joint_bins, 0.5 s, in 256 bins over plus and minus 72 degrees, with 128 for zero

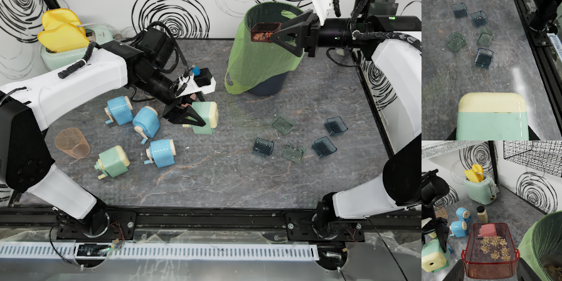R joints 0 84 80 -33 -61 -21, 367 -157 328, 39 87 -29, 86 -46 -21, 54. L joints -29 92 73 -49 47 56, 243 24 182, -15 -76 -64, -99 13 8, 54. Camera -129 -1 703, 49 0 -87, 1 -100 0

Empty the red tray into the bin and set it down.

124 149 155 122 136 143 139 110 108 94 155 106 100 111
